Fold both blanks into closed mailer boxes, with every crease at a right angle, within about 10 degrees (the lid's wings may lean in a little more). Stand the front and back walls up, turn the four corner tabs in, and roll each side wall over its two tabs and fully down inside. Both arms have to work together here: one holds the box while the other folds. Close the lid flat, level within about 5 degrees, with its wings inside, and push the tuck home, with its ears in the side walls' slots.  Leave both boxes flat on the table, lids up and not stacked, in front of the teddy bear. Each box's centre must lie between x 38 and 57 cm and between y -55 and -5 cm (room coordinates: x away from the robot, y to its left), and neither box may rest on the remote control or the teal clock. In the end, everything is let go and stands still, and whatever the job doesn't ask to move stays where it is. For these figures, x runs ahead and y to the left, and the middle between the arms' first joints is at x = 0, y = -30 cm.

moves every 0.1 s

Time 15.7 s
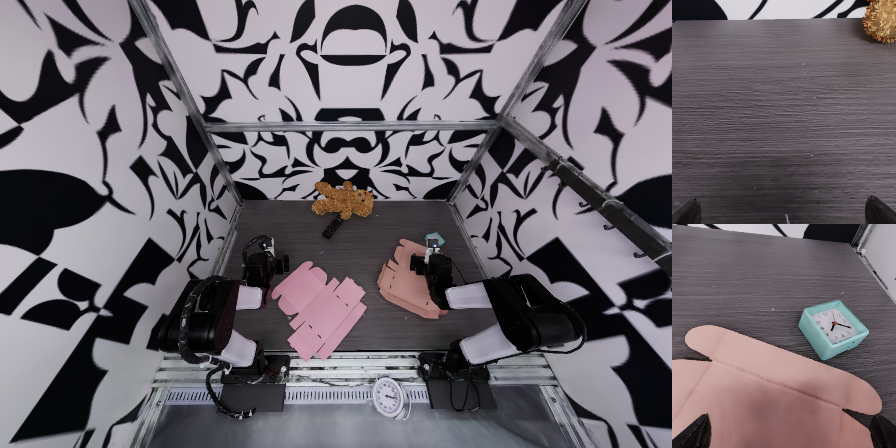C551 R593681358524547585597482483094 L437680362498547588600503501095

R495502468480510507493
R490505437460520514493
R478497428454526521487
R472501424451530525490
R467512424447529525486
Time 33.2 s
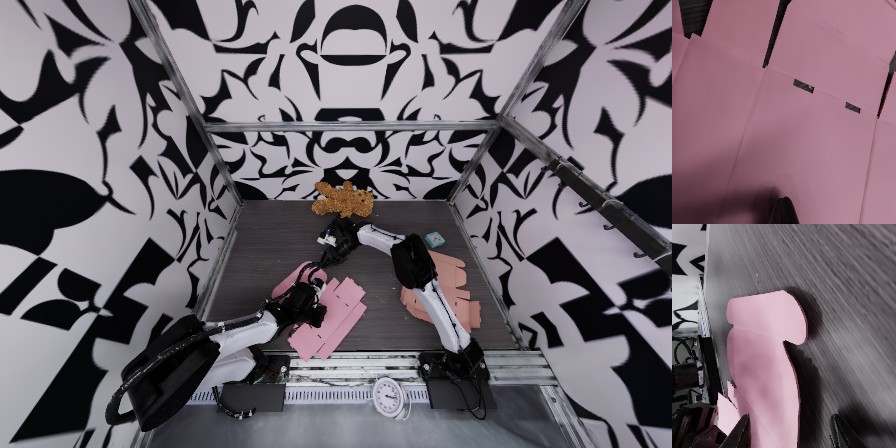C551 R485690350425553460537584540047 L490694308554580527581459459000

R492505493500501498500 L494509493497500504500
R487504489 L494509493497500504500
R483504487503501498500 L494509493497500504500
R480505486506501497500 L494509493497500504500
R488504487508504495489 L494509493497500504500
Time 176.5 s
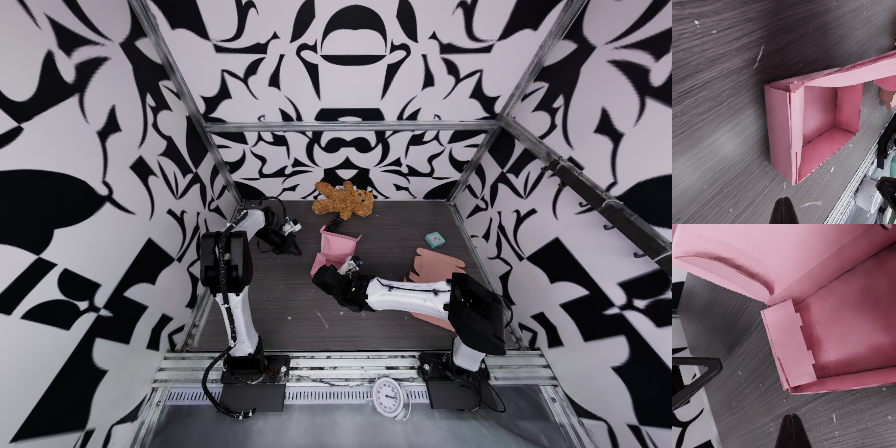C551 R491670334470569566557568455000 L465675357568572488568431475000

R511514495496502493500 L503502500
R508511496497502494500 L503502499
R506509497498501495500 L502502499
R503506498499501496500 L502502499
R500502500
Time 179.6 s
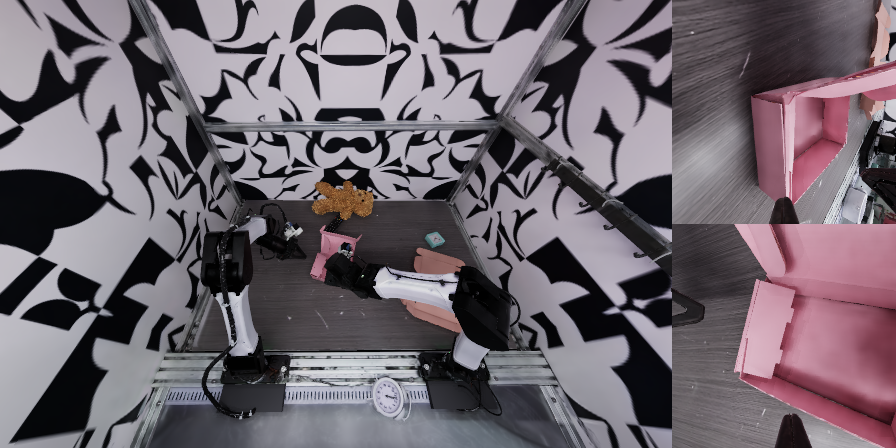C551 R495675335463578550591542501000 L469679356578562491560422479000

R497508502507440477500 L503516499498496490500
R494509507508438477500 L504516500498497490500
R492516508507438476500 L505516500498498490500
R493522507507439475500 L505516500498498491500
R494522508506441476500 L504517502499498491500
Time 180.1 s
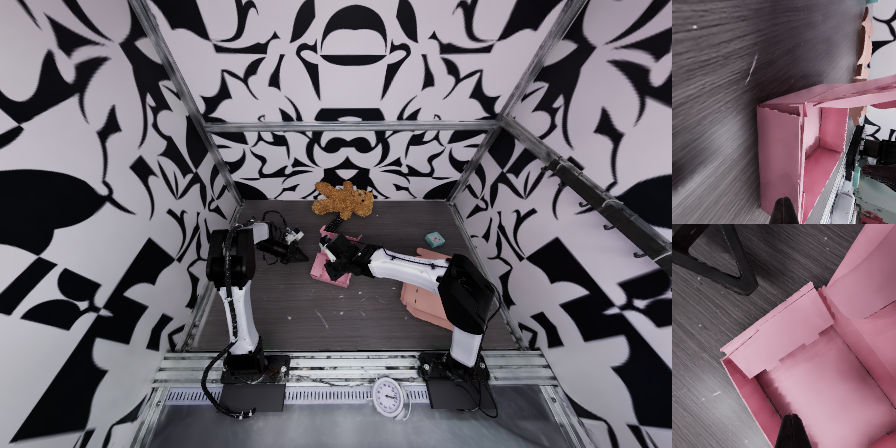C551 R494676342460585533577512563000 L472684356584553491552416485000

R493531512504453482500 L508515498500499494500
R492541515502464487500 L511514493500500497500
R496546508498478492500 L509508493
R498544501496489496500 L506504495
R499530496495495499500 L503501498
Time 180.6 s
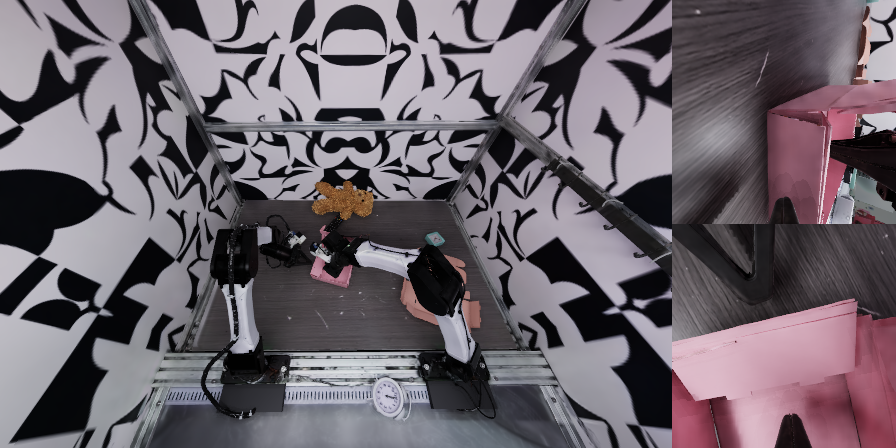C551 R492690349466591523548495588000 L474689355586550491549414487000

R496519496496497502500
R497518495496498502500 L500500497
R499523494495498501500 L500499497
R501527492494498500500 L500499498
R503528490493498499500 L500497500
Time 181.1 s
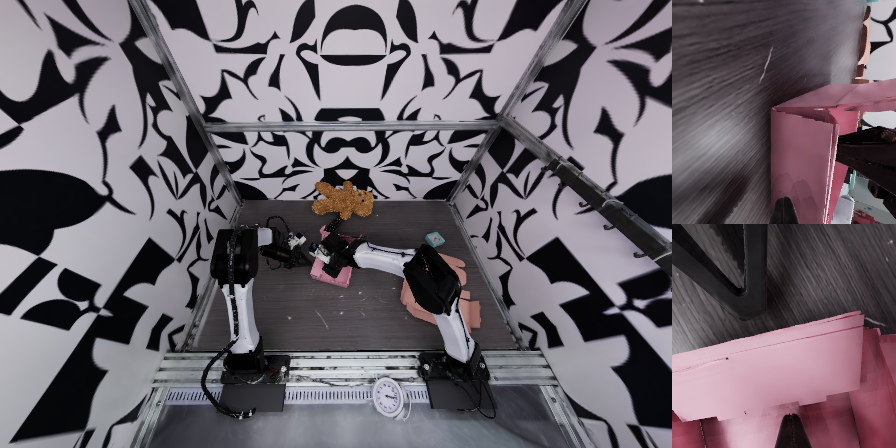C551 R491692351464590525547495588000 L474690354586549491548413488000

R503524490494498500500 L503497502
R502519491494498500500 L506497502501499500500
R501515492494498501500 L509496501
R501513492495498501500 L511496499
R501513492494498501500 L511494498
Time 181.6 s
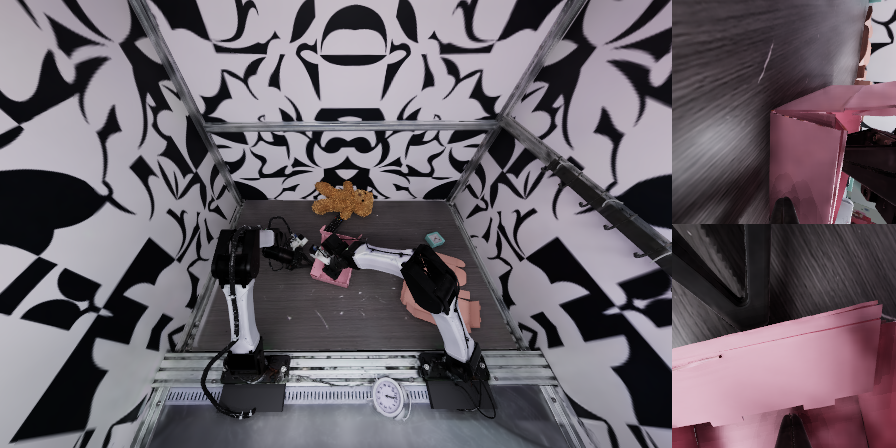C551 R491694350465590524547495588000 L476691353587549491548413489000

R501514492494498500500 L510493498
R502513492495498500500 L507493500
R502513493495499499500 L505494502
R502513493496499499500 L504494502
R503512493497499498500 L504494502
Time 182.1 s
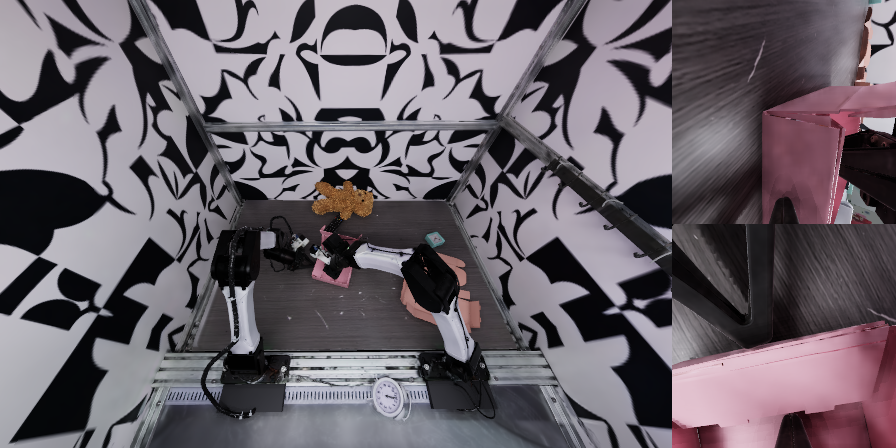C551 R491695350462590522546498589000 L478691352587549492549413489000

R503513494497499497500 L503494501
R504512494497500497500 L503494501
R504512494497500497500 L503494501
R504512494497500497500 L503495500
R504513494497500497500 L503497500
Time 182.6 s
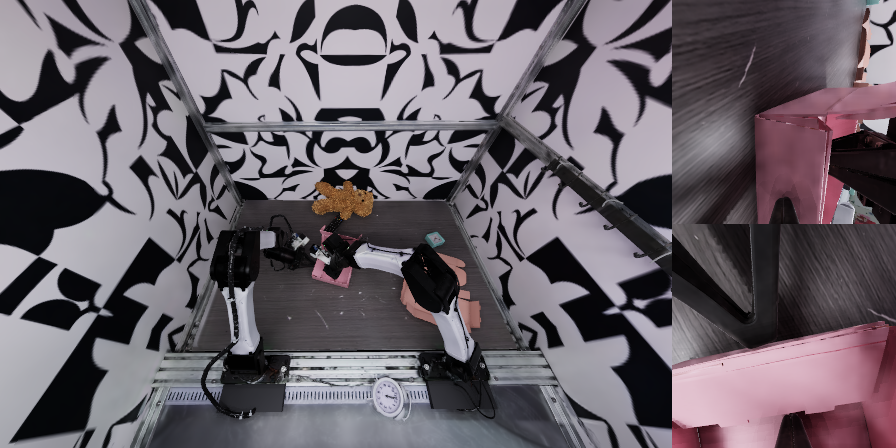C551 R491695350462590522546498589000 L478690353586550493549414487000

R504513494497500497500 L502498499
R504512494497500497500 L502499499
R504513494497500497500 L502499499
R504512494497500497500 L502499499
R504512495497500497500
R504512494497500497500
R504512494497500497500
R503503495498500499500
R502493495499499501500
R503478496501502507500
R503464496503505512500
R502458499501517518500
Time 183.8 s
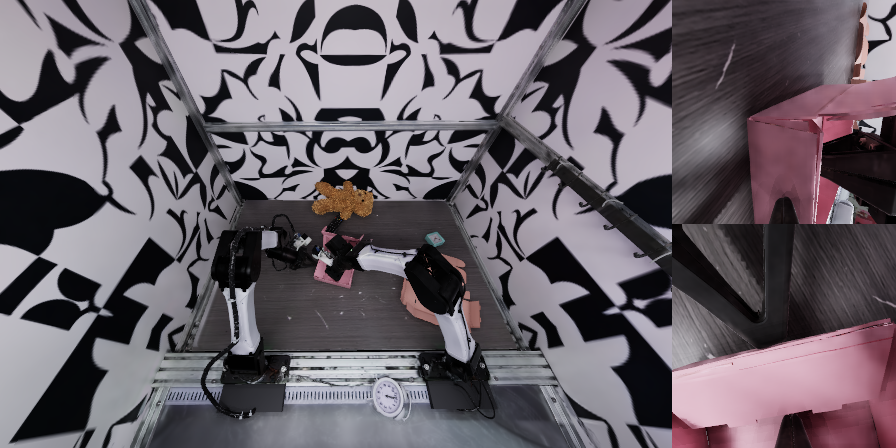C551 R493694347459589521548501588000 L481689352587549491548413486000

R496452505498529522500 L494502502
R483453514503523524500 L491503503
R474457517509513522500 L492503503
R472468517511506519500 L493503503
R472476514511503516500 L495503502
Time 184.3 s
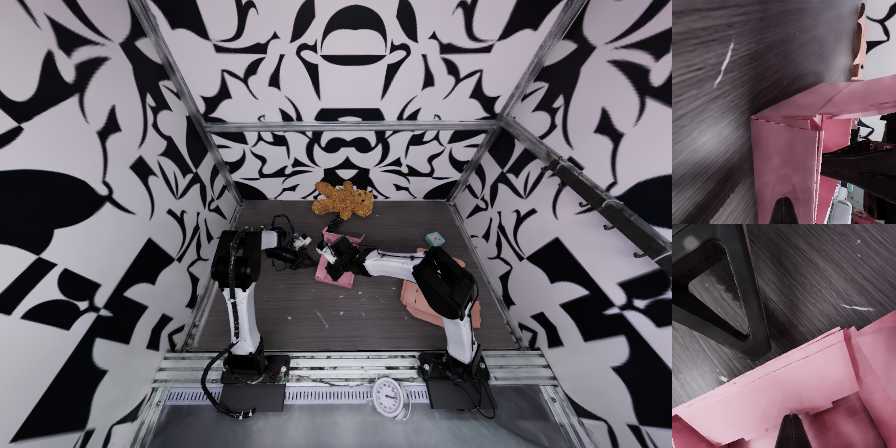C551 R490689349449580530562510578000 L480689352587549491547413487000

R476486510509502512500 L497503501
R482497506506501509500 L499503500
R487506503503502505500 L499503500
R490508502502502503500 L499503500
R487503503502502503500 L499503500
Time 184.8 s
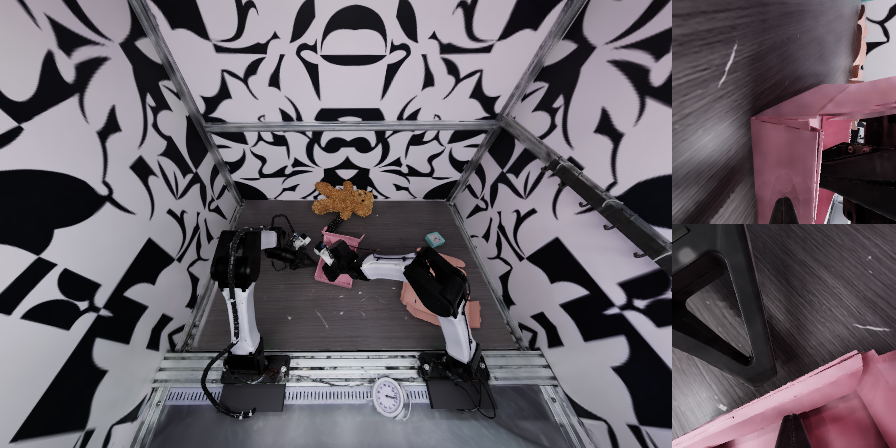C551 R486694350445577533562511578000 L480689352587549492547413487000

R485498505503502503500 L499502500
R483494507503502503500 L499503500
R481495507502502502500 L500502500
R480495507502502502500 L500503500
R480495506 L500502500
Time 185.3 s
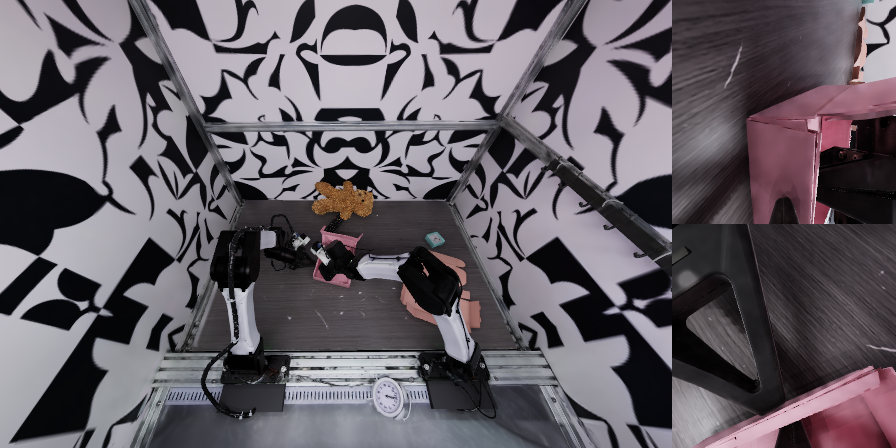C551 R482694352443575533562512578000 L479689353587549493548413487000

R484495504 L501502499
R487495502 L502502498
R489495501 L504501497
R489495501 L504501497
R490495501 L504501497
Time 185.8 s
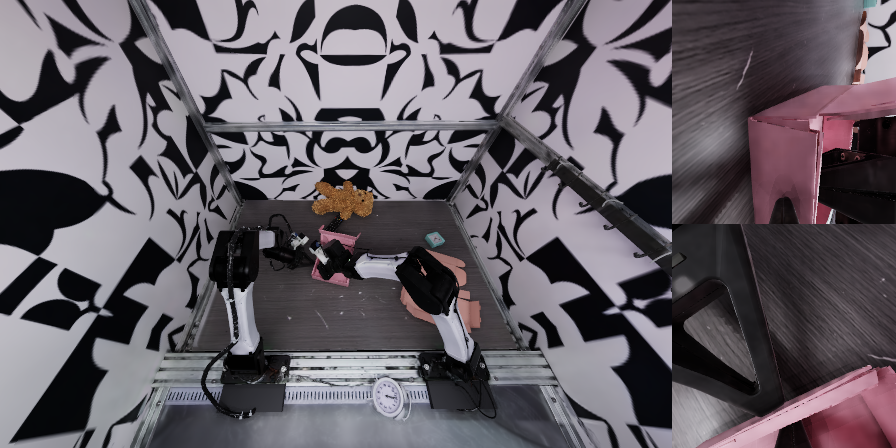C551 R481694352444576534562512577000 L478689353587549494548413487000

R490495501 L504501497
R490495501 L504501498
R489495501 L504501498
R489495501 L503501498
R490495501 L503501498
R487495501 L505501498
R483496502501501500500 L506502498
R479494504502501501500 L508502497
R479494503502501502500 L507502497
R479494503503500504500 L507502497
R480494503504500505500 L508501496
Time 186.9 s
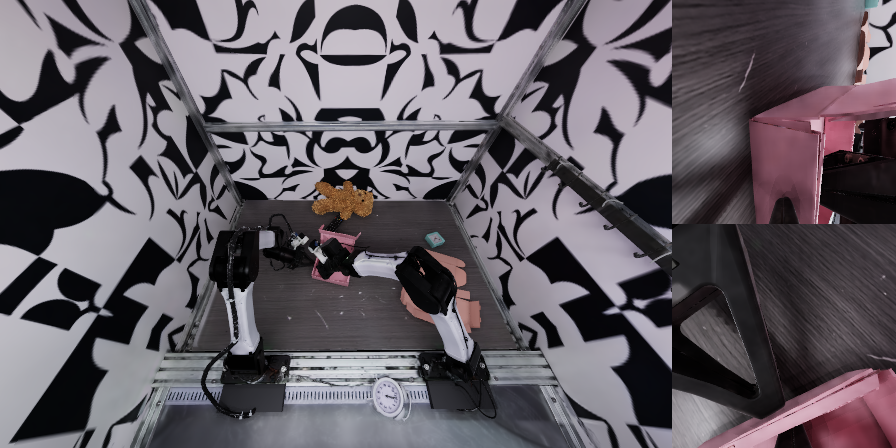C551 R481694353447578532563511577000 L478689354586550494549414487000

R480494502504500505500 L508501496
R480494502504500505500 L508501496
R480494503504500505500 L508501496
R480494502504500505500 L508501496
R480494502504500505500 L508501496
R488493500505499506500 L504501496
R496492498505499506500 L500500495499502499500
R503492496505499506500 L498500497
R510491494503499504500 L496500498498501500500
R516483493503500503500 L493495500497499503500
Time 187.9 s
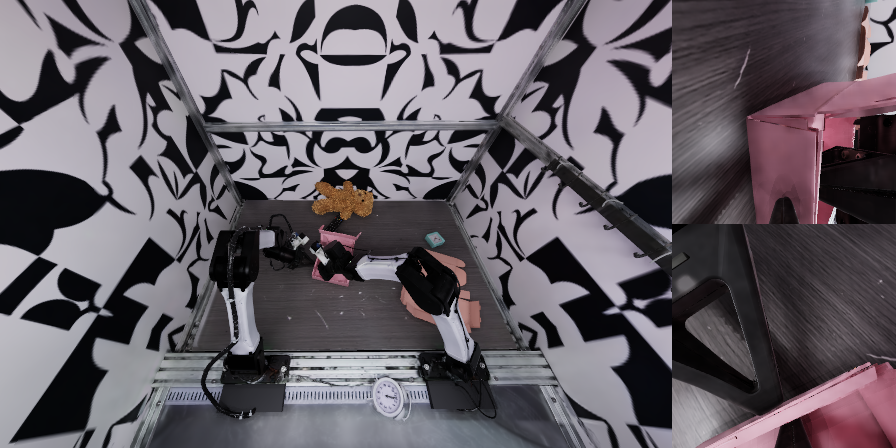C551 R482694352442574535562511578000 L478689353586550492549414486000

R520474493503501503500 L490491503499497507500
R525459496509505505500 L493484508502496510500
R526444503516510508500 L497475512505496512500
R527441500520512509500 L503473511507497509500
R525441497521514511500 L506477509507497506500
